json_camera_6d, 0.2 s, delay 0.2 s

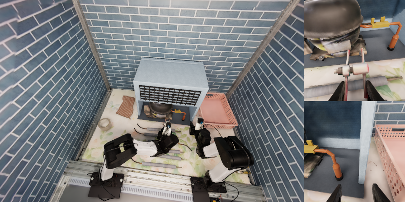R 317 162 910, 0 -60 80, 100 1 0, 45. L 102 199 871, 16 -46 87, 98 21 -7, 31. Camera 906, 0 -64 -77
{"right": {"position": [0.317, 0.162, 0.910], "rotation": [0.006, -0.798, -0.603, 1.000, 0.007, 0.001], "gripper": 0.045}, "left": {"position": [0.102, 0.199, 0.871], "rotation": [0.148, -0.861, -0.486, 0.975, 0.209, -0.073], "gripper": 0.031}}

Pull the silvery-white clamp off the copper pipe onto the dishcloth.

{"right": {"position": [0.322, 0.158, 0.902], "rotation": [0.006, -0.779, -0.627, 1.000, 0.024, -0.020], "gripper": 0.046}, "left": {"position": [0.036, 0.183, 0.860], "rotation": [0.030, -0.866, -0.499, 0.999, 0.046, -0.020], "gripper": 0.019}}
